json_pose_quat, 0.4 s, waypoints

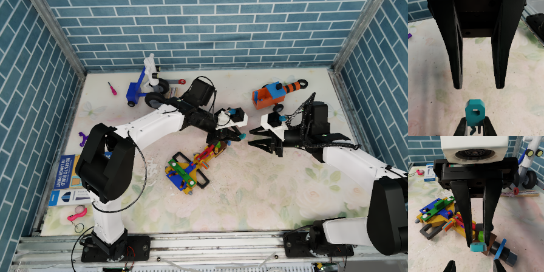R 287 -118 167, 21 93 -31, 98 -20 5, 35. L 302 -74 151, -15 -83 -53, -98 21 -5, 16. Camera -100 31 833, 51 0 -86, -2 -100 -1
{"right": {"position": [0.287, -0.118, 0.167], "rotation": [0.356, -0.617, -0.521, -0.469], "gripper": 0.035}, "left": {"position": [0.302, -0.074, 0.151], "rotation": [0.361, 0.539, -0.690, 0.321], "gripper": 0.016}}

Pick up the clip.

{"right": {"position": [0.295, -0.099, 0.162], "rotation": [0.352, -0.618, -0.519, -0.474]}, "left": {"position": [0.301, -0.074, 0.151], "rotation": [0.361, 0.540, -0.690, 0.320], "gripper": 0.000}}
